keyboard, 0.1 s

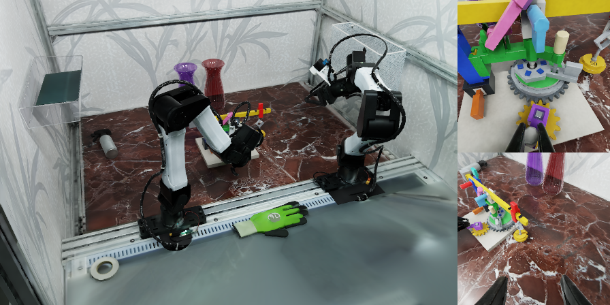R 293 640 1198, -76 50 42, 48 0 88, 52. L 16 790 1094, -9 43 90, 100 2 9, 13. Camera 861, 0 60 80, 100 0 0

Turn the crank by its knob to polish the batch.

L> a1 w1 x5
